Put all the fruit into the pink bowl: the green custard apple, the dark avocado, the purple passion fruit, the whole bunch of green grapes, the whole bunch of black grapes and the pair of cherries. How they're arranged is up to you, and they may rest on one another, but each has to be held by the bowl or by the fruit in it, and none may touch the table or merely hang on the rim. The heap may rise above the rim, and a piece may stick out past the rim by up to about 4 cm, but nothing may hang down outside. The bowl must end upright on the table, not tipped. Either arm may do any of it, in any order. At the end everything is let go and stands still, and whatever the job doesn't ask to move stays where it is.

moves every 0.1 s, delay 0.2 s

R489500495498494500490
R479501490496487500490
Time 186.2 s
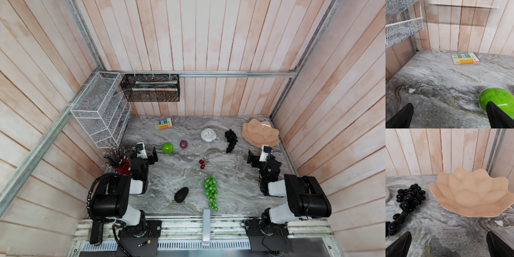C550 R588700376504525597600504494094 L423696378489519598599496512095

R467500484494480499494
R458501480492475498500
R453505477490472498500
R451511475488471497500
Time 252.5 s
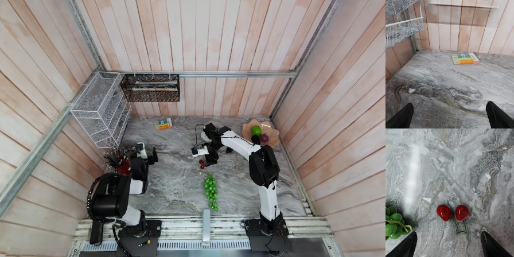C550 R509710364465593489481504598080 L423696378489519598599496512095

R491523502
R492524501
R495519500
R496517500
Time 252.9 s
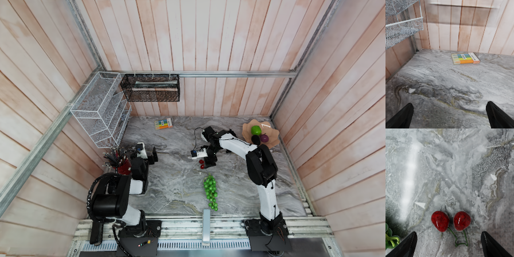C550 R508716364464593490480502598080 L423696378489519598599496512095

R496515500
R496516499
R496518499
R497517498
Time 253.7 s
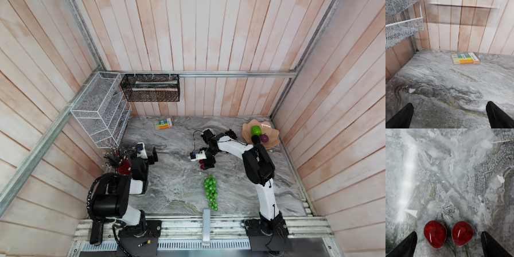C550 R506722365464593491480501598080 L423696378489519598599496512095

R499510497499502499494
R499510497498502499494
R499509498499502499494
R499508498499502499494
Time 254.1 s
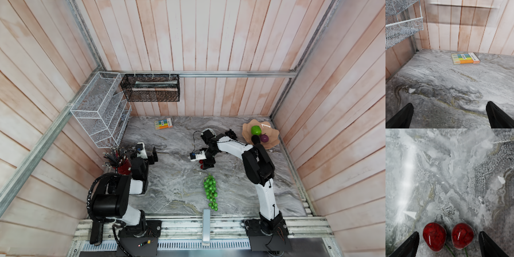C550 R506723365464593492480501598073 L423696378489519598599496512095

R500508498499501499494
R500505499499501499494
R500503500500500499494
R501501500500500499494
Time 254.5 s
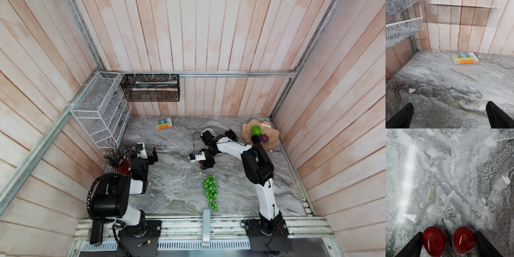C550 R506724364464593491481502598064 L423696378489519598599496512095

R500500500500500499494
R501499500500500499494
R501499501500500499494
R501499501500500499495
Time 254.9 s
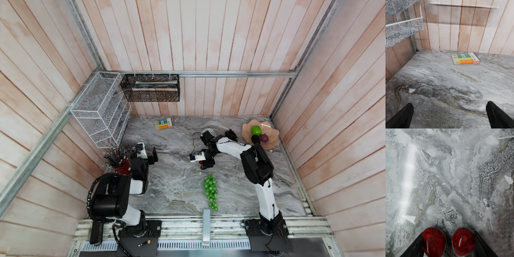C550 R505725364464593491482503598057 L423696378489519598599496512095

R501489501500500500495
R501477501501500500507
R508466506501502500500
R515458511502504501500
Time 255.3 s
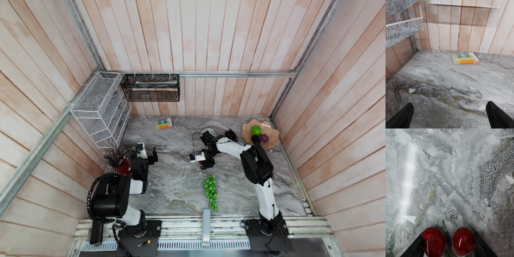C550 R506725364465593490482504598057 L423696378489519598599496512095

R526456516502511501500
R535456520503518502500
R540459525504524502500
R542465524503526501500
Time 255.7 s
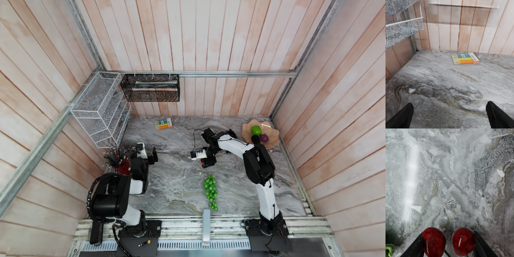C550 R510718366465593491489505599057 L423696378489519598599496512095

R542473521502526501500
R542477520501527500500
R542478521502527500500
R541475523503527501500
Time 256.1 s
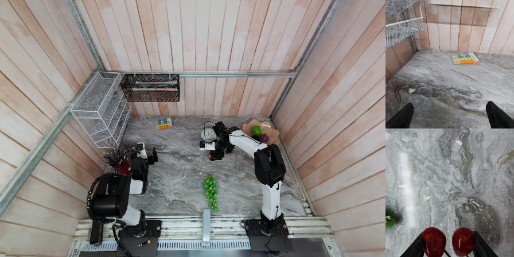C550 R523712373465594500515505599057 L423696378489519598599496512095

R541473523504527501500
R542473524505528501500
R542473524505528501500
R542473524505528501500
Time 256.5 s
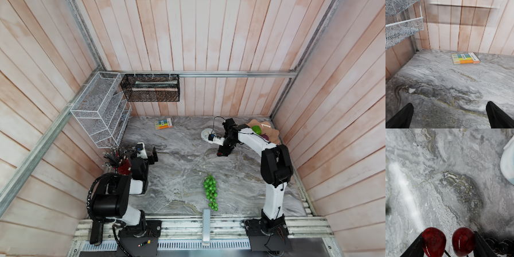C550 R535708380467594509541506591057 L423696378489519598599496512095

R542473524505528501500
R542471526505528500500
R542468528506528500500
R542464529507527500500
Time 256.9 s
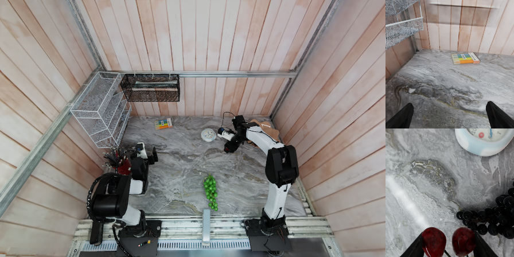C550 R546707385471595515562506579057 L423696378489519598599496512095

R543467527506528500500
R544471525505528500500
R544474524504528500500
R544477524503528500500
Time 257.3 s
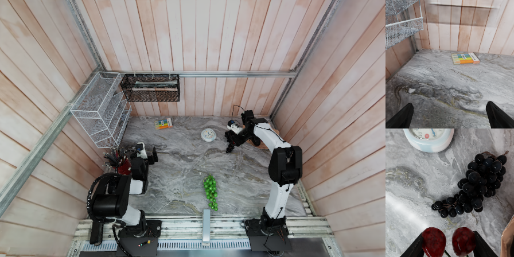C550 R560699394478594526582503557057 L423696378489519598599496512095

R545480524502528499500
R545483523501528499500
R545484522501528499500
R546483521501529499500
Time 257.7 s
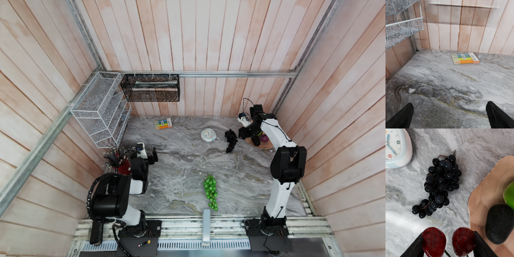C550 R571694401485594532593502536057 L423696378489519598599496512095

R547483521501529499500
R547483520501529499500
R547488519501529499500
R547494517500529499500
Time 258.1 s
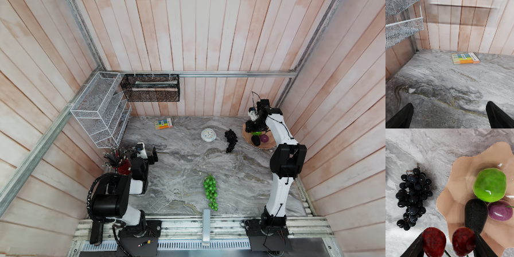C550 R585690409496594535600502507057 L423696378489519598599496512095

R542509513500529499500
R536520510500528499500
R525518504500521499500
R517518505502518499500
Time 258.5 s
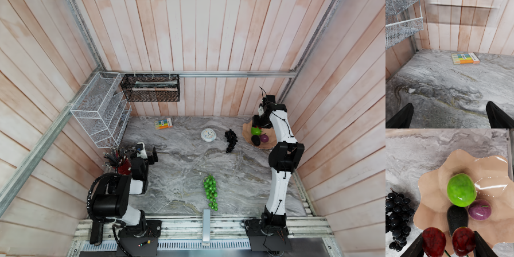C550 R595691414504594534599502483057 L423696378489519598599496512095

R513518506503515498500
R512518507504514498500
R511512508505512497500
R511504510506510497500
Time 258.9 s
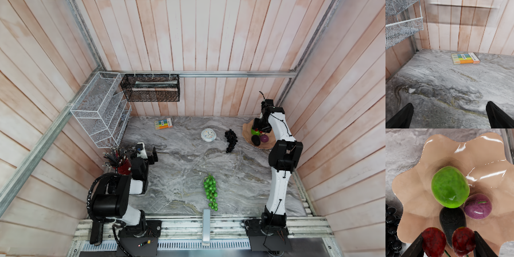C550 R598701413510595528594501466057 L423696378489519598599496512095

R510501509506507497500
R509501509505505497500
R508504506504503497500
R508504506504502497500
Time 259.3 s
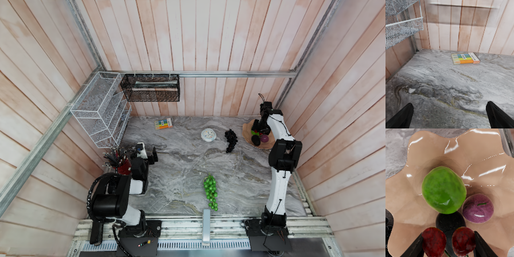C550 R600704414512595529591501459057 L423696378489519598599496512095

R507505506504502498500
R507501506504501498500
R507497507505501498514
R507496507505501498513
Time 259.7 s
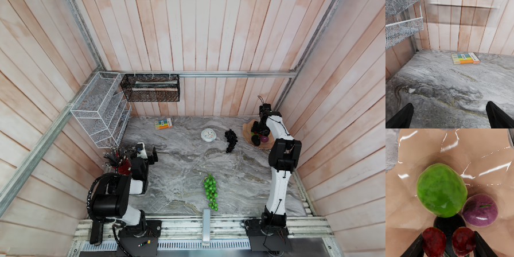C550 R600707414512595528591500459057 L423696378489519598599496512095

R507495506504501498508
R507493506504501498500
R507493506504501498500
R507493506504501498500
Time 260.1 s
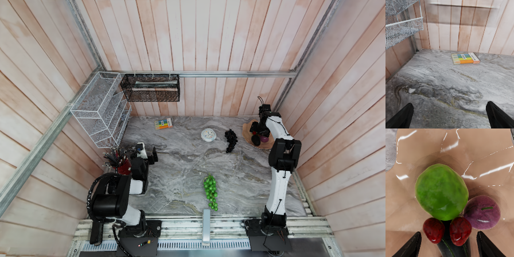C550 R600708414513595529591501459070 L423696378489519598599496512095

R505493505504501498500
R504494503503501498500
R503495501
R502495500
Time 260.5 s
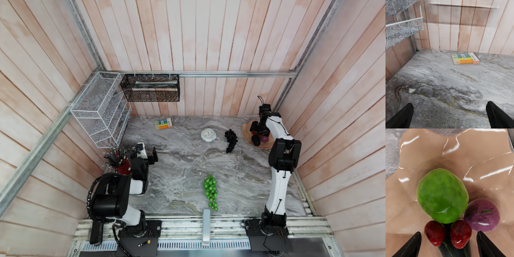C550 R600708415513594531591501458070 L423696378489519598599496512095

R501494500
R500494499
R500494499
R500495499
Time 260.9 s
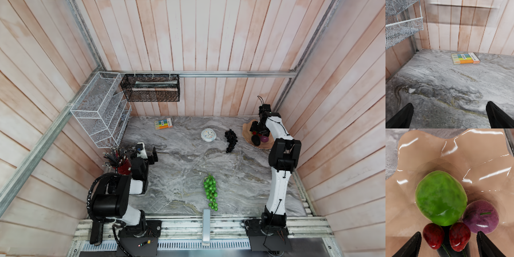C550 R601708416515594532591500458070 L423696378489519598599496512095

R500494500
R500495500
R500497500
hold
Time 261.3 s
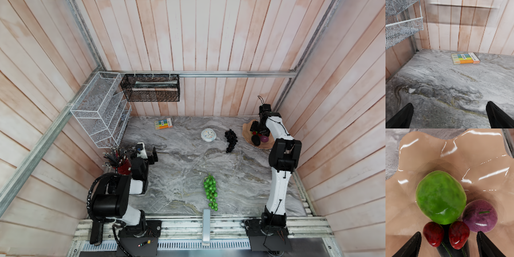C550 R601707416515594532591500458070 L423696378489519598599496512095

hold
hold
R499490500
R499480500
R497466498
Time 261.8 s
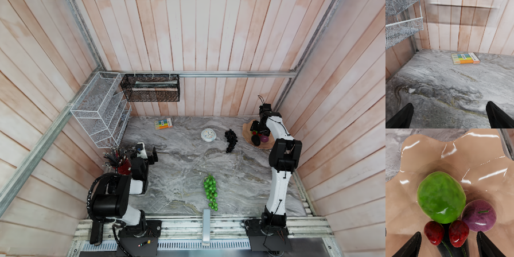C550 R601707415515594532591500458070 L423696378489519598599496512095

R495459496500499500500
R487467484497498500525
R481476473496497499525
R473488465495496499514
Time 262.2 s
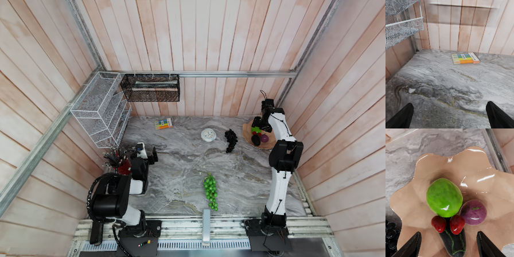C550 R601696416515592535591501458075 L423696378489519598599496512095

R467496463496495499500
R467503467497496499500
R470506472499497499500
R471507475501497499500
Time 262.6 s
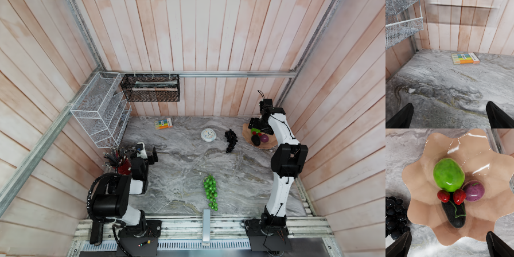C550 R593691405514594532592499462094 L423696378489519598599496512095

R472507475501497498500
R471505476502497498500
R471504477502498498500
R472505476502498499500
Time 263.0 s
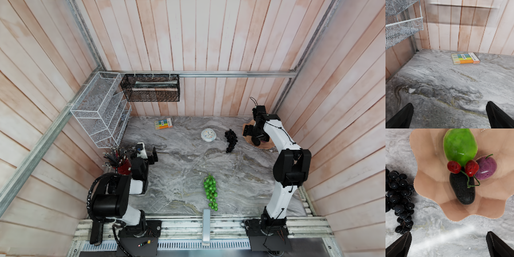C550 R584693394514594530594497466094 L423696378489519598599496512095

R472506475501498499500
R473506473501498499500
R472506473501498498500
R472507473501498498500
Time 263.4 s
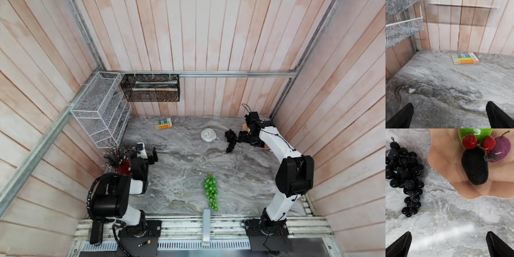C550 R574693384514594531595496471094 L423696378489519598599496512095

R472507473501498498500
R473507473
R474508472500499498500
R474508471500499498500
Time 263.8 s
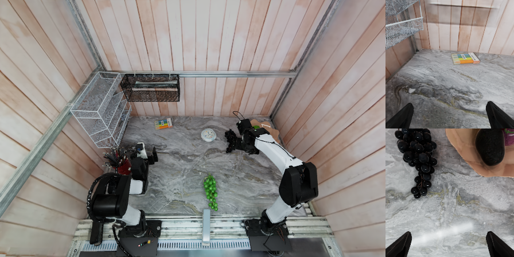C550 R564695374513593533597495475094 L423696378489519598599496512095

R474508471499499498500
R474508470499499498500
R474508469499499497500
R476510467498500497500
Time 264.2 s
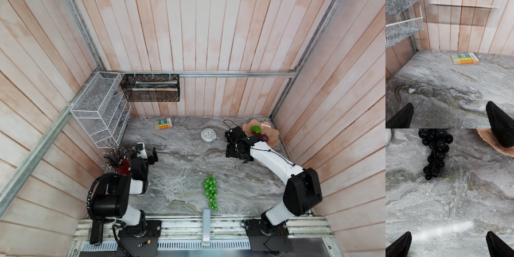C550 R553696364512593535598495480094 L423696378489519598599496512095

R477510466498500496500
R479510466498500496500
R479510466498500496500
R480509466498500495500
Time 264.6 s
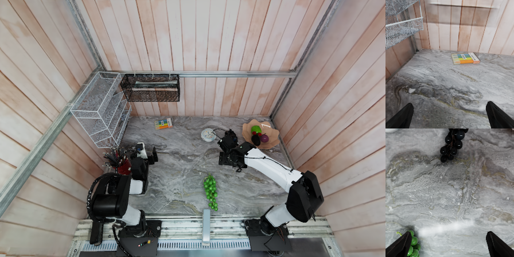C550 R543697354511593535599494485094 L423696378489519598599496512095

R480509466498501495500
R480509466498501495500
R481511466498501494500
R481512466498500494500
